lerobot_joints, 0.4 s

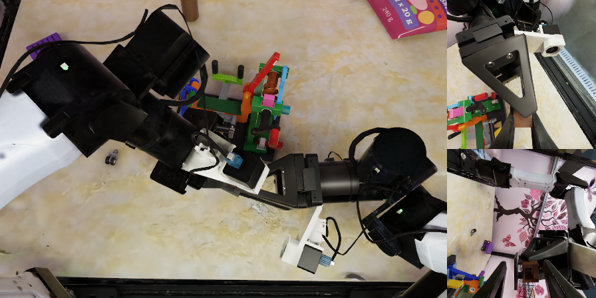R joints 36 66 23 42 -57 -103, 155 -15 233, -6 100 -1, -22 0 98, 51. L joints -44 85 86 -68 35 70, 166 11 246, -15 -63 -76, -87 45 -19, 21. Camera -2 12 712, 41 1 -91, 1 -100 -1
{"right_j1.pos": 35.6, "right_j2.pos": 65.8, "right_j3.pos": 23.0, "right_j4.pos": 42.3, "right_j5.pos": -57.4, "right_j6.pos": -102.6, "right_grip.pos": 56, "left_j1.pos": -44.2, "left_j2.pos": 85.0, "left_j3.pos": 85.9, "left_j4.pos": -67.9, "left_j5.pos": 35.0, "left_j6.pos": 69.9, "left_grip.pos": 22}

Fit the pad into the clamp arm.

{"right_j1.pos": 35.4, "right_j2.pos": 65.9, "right_j3.pos": 23.3, "right_j4.pos": 42.2, "right_j5.pos": -58.0, "right_j6.pos": -102.5, "right_grip.pos": 0, "left_j1.pos": -44.2, "left_j2.pos": 85.0, "left_j3.pos": 85.9, "left_j4.pos": -67.9, "left_j5.pos": 34.5, "left_j6.pos": 69.8, "left_grip.pos": 0}
